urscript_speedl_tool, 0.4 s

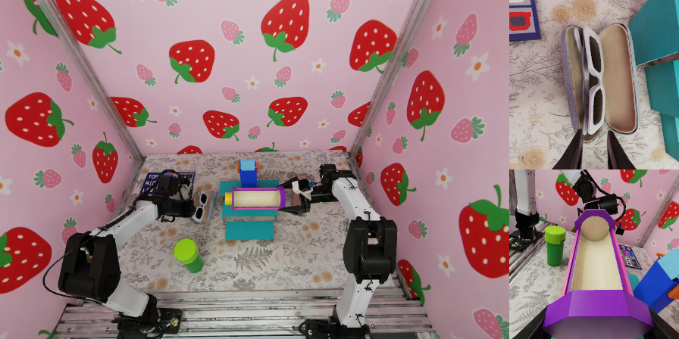R 80 653 425, -99 15 0, -4 -24 97, 80. L -279 804 471, 23 88 42, 97 -17 -17, 23. Camera 900, -2 76 65, 100 2 0

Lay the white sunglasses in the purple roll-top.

speedl(in_tool([0.000, 0.000, 0.000, 0.00, 0.00, 0.00]), a=5) # right
rq_move(153) # right
speedl(in_tool([0.005, -0.002, 0.061, -0.01, 0.02, -0.04]), a=5) # left
rq_move(197) # left
